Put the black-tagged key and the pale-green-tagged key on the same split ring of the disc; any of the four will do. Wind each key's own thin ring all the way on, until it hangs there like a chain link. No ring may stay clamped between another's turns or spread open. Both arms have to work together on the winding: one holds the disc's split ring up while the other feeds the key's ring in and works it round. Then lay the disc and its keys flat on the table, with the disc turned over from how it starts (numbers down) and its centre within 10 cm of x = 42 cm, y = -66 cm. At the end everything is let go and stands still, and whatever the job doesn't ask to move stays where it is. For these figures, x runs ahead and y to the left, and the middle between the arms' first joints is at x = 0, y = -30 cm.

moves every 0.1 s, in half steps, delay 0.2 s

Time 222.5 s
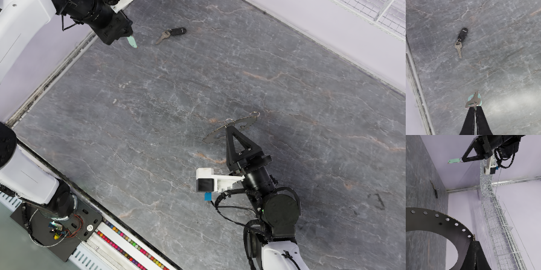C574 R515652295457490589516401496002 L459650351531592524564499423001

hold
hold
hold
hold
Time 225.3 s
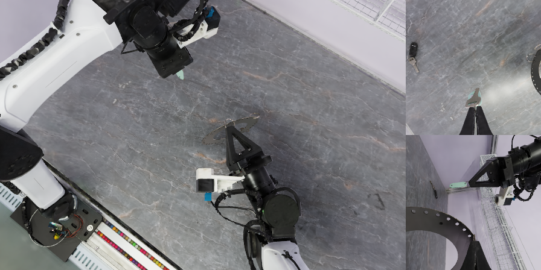C574 R515652295457489589517401496002 L490648328523596513548500412001

L550510443491504519499
L545510443490504520499
L524512458493500518499
L513514461493498515499
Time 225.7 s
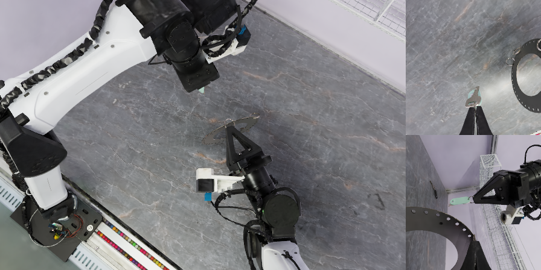C574 R515652295457489589517401496002 L500647320520598509543499410001

L504516462497494512499
L510514463497494510499
L510514473499496508499
L505514476499496508499
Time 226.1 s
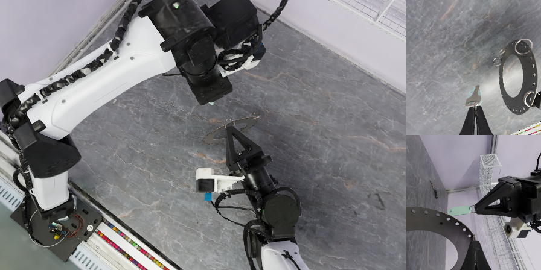C574 R515652295457489589517401496001 L506647313517598506542498409001

L501514482499496508499
L503516480499496508499
L502516479499498508499
L500516480499498508499
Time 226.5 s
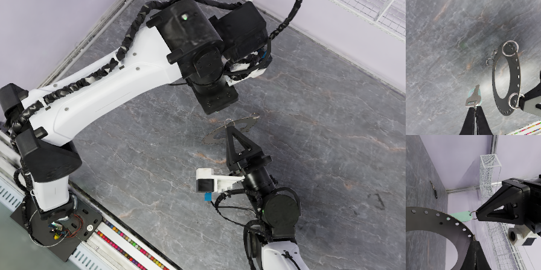C574 R515652295457489589517401496001 L508647309516598506542498409001

L500518483499498508499
L500518483500498507499
L498518487500498507499
L497514492500498507499
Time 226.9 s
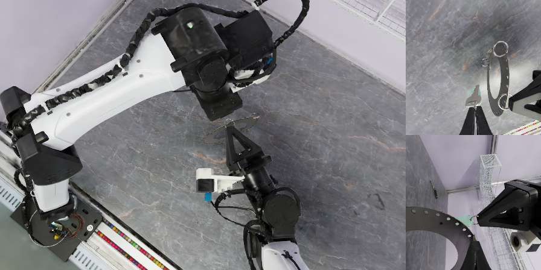C574 R515652295457489589517401496001 L510648306516599505542498409001

L496508498
L496506501
L496506501
L496506501
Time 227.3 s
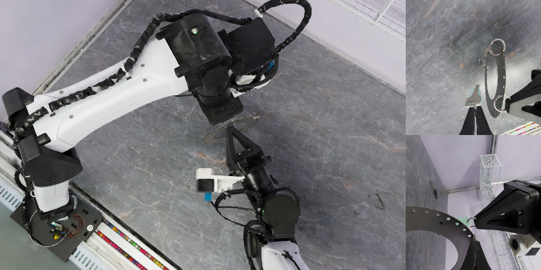C574 R515652295457489589517401496001 L510649304515599505542498409001

L497506500
L496506498
L496506498
L497506500
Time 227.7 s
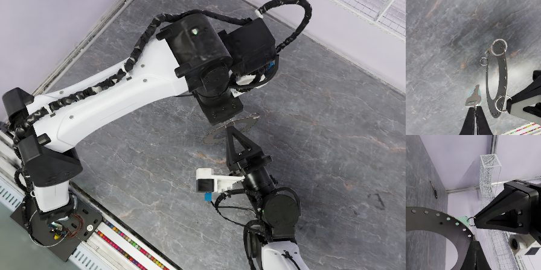C574 R515652295457489589517401496001 L510649304514599506543499410001

L497506500
L499506498
L500504500
hold
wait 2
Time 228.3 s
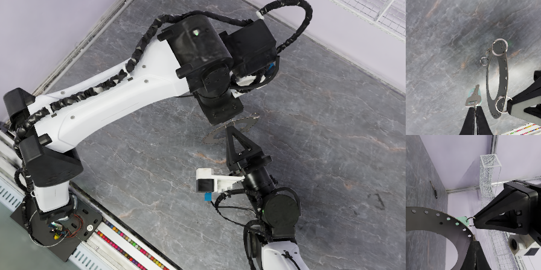C574 R515652295457489589517401496001 L510649304514599506543500410001

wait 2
R500500500506502491499 L500498497
R500500500509502481499 L502498493
R500500500513504473499 L503496490
R500500500515504469499 L503496488
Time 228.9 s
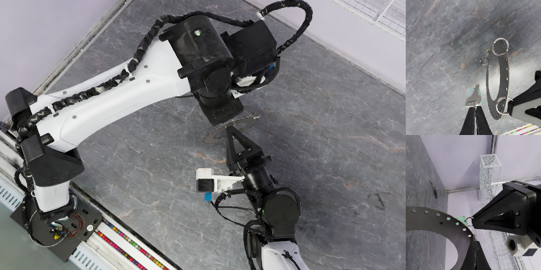C574 R515652295457489589515401496001 L510650304513599506543500410002

R500500500515504467499 L503496488
R500500500517504465499 L503496488
R500500500513504473499 L502496489
R500500500509502481499 L502494489
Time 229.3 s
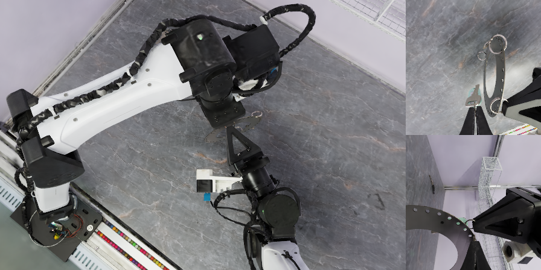C574 R515652295456489589505401491001 L510650303513599506543499410002

R500500500505502489499 L500496493
R500500500502500493499 L498494497
L497494500
L497494500
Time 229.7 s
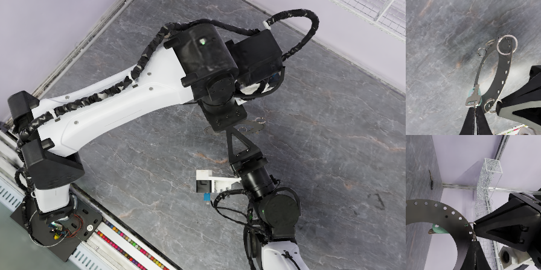C574 R515652295456489589495401486001 L511650301513599505543499409002

L497494500
L499494498
L499496498
L499496498
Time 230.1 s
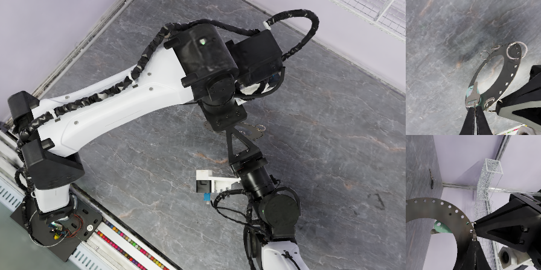C574 R515652295456490589493401485001 L511650301513599506543500410002

L499496498
L499496498
L499496498
L499496498
L499496498
L497496500
R500498500500498507499 L497494502498500501499
R500498500497498517499 L497494502498500504499
R500498500498498524499 L498494504498500507499
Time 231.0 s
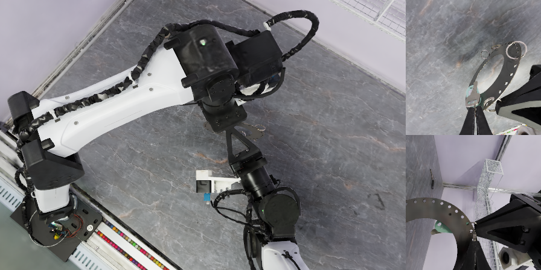C574 R515652295456490589493401486001 L511650301513599506543500410002

R500498500496496528499 L500496507496500508499
R500498500497496530499 L500506510494500512499
R500494500498496531499 L497518510492500516499
R500490500499496533499 L496522508493500515499
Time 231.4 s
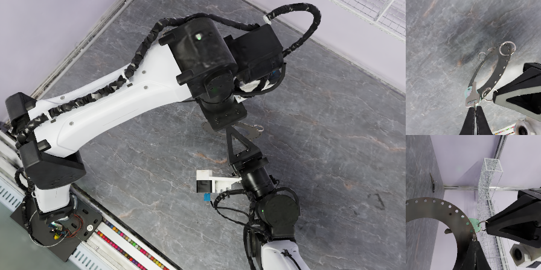C574 R515653295456489589502401489001 L511646301513599506543500410002

R502490499499496533499 L496520505495500511499
R502488499501498524499 L495518504496500508499
R502486499503500518499 L499516506496500505499
R501488502503500510499 L502516506496500505499
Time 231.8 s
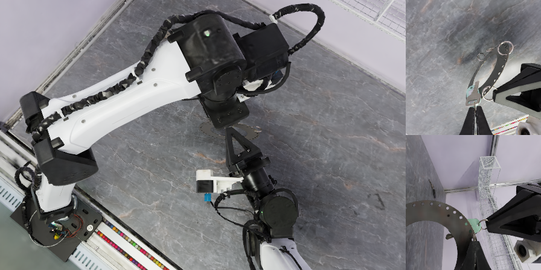C574 R515653295456487589514401492001 L510646301509599504543500410002

R501492502503500508499 L502516506
R501494502504502505499 L502512506
R501494502 L498504504
R501494502
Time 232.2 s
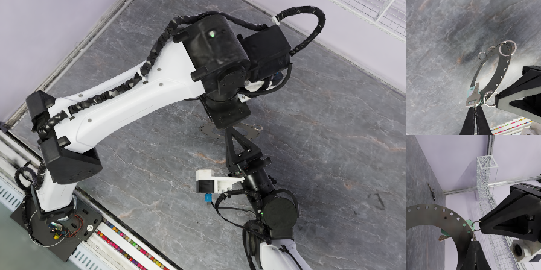C574 R515653295456485589519402493001 L511648301507600503543500410002

R501494502 L496498498
R501494502 L495500496
R501496502 L495500496
L495500496
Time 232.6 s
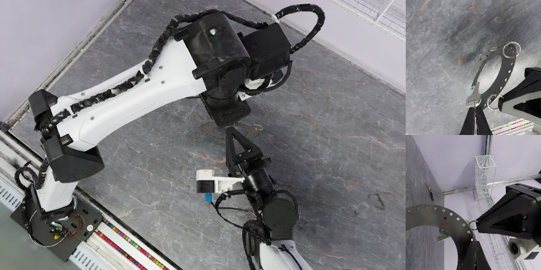C574 R515652295457483589521403492001 L511648302507600503543500410002

L495502496
L495500496
L495500496
L495500496
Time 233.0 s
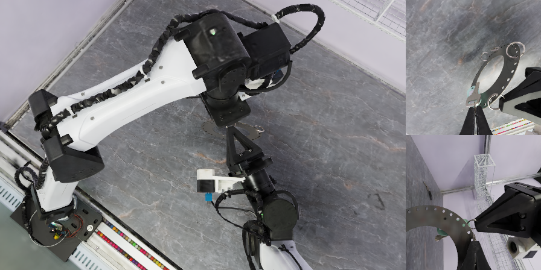C574 R515652295458483589521403491001 L511648302507600503543500410002

L495502496
L495500496
L495502496
L495502496
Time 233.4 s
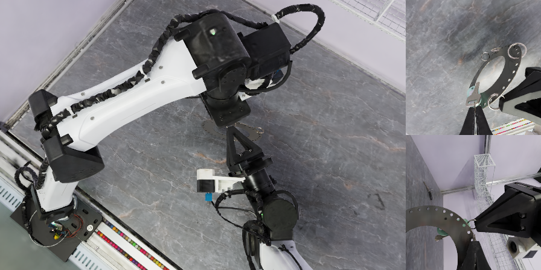C574 R515652295458483589521403491001 L511648302507600503543500410002

L496502495
L499500491
L500498490
L502500489
L502498489
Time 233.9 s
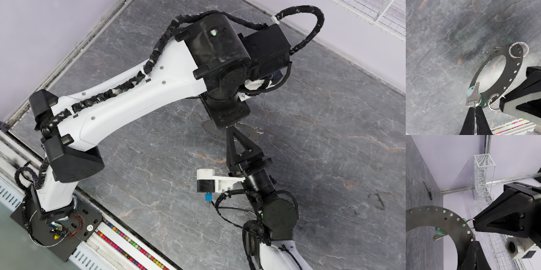C574 R515652295458483589521403491001 L511649302506600503543500410002

L502498486
L503496488
L503494490
L504492495
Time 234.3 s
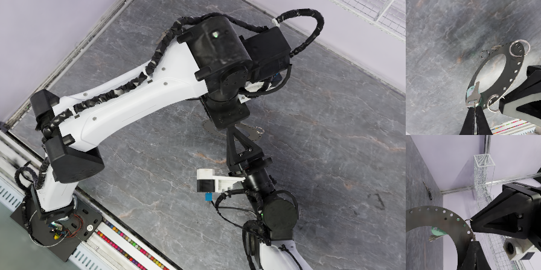C574 R515652295458482589521403491001 L510650301505600502543500410002

L504492495
L504492495
L502492496
L503492498
